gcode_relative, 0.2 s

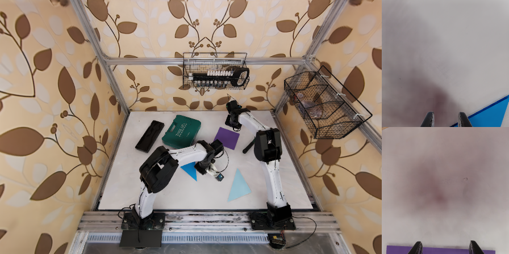R 570 -208 55, 45 -17 -87, -41 -91 -3, 46. L 251 4 45, 8 -4 -100, -73 68 -8, 22. Camera -120 70 883, 63 1 -78, 0 -100 -1

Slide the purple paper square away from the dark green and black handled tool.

T1 G91 G1 X-0.4 Y0.2 Z0.0 A-0.3 B-0.1 C0.2 S45.6
T2 G91 G1 X0.1 Y0.1 Z-0.3 A0.2 B0.2 C-0.1 S22.0
